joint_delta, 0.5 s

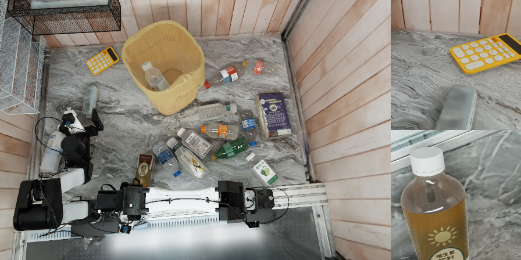R joints 86 110 103 -69 10 -77, 62 110 166, 18 21 -96, 28 92 26, 57. L joints -1 88 15 61 -8 -4, 377 319 126, 98 11 -19, 12 -99 4, 94. Camera 21 -95 1075, 26 -2 -97, -8 -100 0

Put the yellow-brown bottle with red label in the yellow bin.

R515531487488515485501
